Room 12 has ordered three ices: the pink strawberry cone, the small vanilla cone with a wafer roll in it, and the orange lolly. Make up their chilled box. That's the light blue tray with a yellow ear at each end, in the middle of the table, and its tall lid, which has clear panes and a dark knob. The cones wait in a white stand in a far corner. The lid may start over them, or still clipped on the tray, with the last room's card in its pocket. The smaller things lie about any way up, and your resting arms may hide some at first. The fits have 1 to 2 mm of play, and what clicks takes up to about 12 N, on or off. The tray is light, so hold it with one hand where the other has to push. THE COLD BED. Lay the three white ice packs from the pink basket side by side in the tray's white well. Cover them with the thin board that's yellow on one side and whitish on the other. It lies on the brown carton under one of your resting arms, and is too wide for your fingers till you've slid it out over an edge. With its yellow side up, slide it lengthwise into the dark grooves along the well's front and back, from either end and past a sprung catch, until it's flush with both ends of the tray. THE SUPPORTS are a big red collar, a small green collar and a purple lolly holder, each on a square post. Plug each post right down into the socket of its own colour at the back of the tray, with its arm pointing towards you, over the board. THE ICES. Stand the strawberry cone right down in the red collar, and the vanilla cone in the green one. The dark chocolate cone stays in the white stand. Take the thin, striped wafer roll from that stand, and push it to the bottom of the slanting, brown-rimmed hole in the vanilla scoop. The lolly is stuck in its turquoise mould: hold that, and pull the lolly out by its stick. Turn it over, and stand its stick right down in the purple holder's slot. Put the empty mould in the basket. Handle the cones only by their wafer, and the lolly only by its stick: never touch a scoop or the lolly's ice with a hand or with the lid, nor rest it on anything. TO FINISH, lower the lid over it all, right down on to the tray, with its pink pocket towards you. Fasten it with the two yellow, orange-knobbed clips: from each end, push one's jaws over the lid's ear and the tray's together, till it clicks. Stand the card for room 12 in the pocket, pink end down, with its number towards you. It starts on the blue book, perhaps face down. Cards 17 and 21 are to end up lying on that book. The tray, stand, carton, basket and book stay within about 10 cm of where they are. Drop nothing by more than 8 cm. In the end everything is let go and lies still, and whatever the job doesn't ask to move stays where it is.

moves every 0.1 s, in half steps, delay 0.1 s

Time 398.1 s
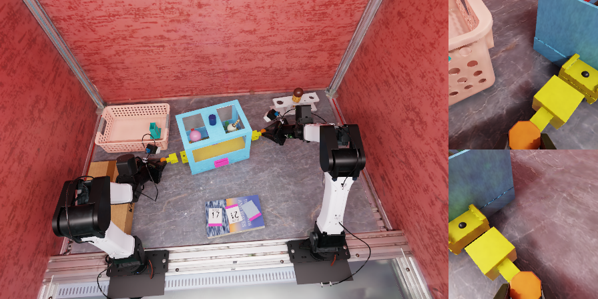C558 R535715404424554537545502589022 L430714370539553576589500455021

R493488497506500502490 L514502501500506500490
R490482503507500501490 L513502503
R486480504507500501490 L515502504
R485478503507500501490 L515502507
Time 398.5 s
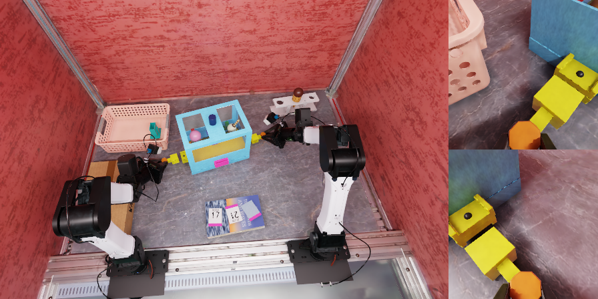C558 R534716402424554536544502590022 L432714369540553575588500453021

R483480502507502501490 L514502508
R492480504507504501490 L505502509
R497478507506504499490 L501502508
R500478510506504499490 L498502509
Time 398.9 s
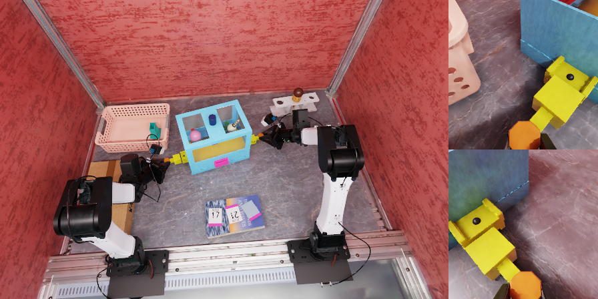C558 R532717401424554536543501590022 L434714369541553574588500452021

R501478511506504499490 L498504509
R501478511506504499490 L499504507
R501478511506504499490 L499504507
R500480510504502501490 L499502507
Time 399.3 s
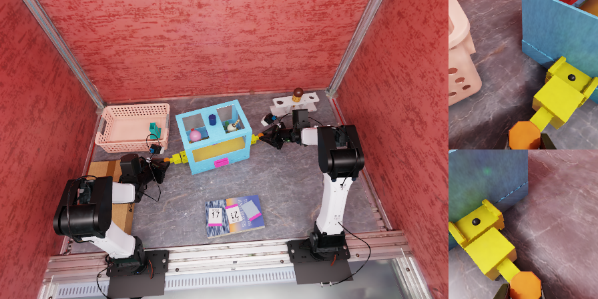C558 R532716402424554537544501590022 L434714370541553575588500452021

R499486507 L499500507
R499494504 L499498507
R498498503 L499498504
R499498504
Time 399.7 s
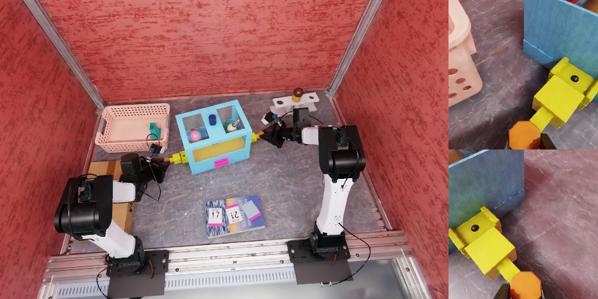C558 R532714402424553538545500589022 L434714370540553575588500453021

R499498504
R499498504
hold
hold
hold
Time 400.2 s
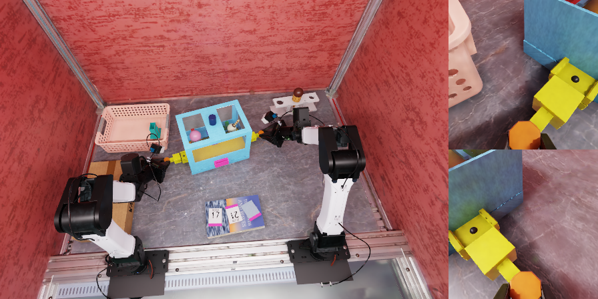C558 R532713403424553538545499589022 L434714370540553575588500453021

hold
R500504497
hold
R497504498 L504500501
R495504496 L506500502
R493504497 L509500502
R491504495 L509500505
R491504495 L509502505
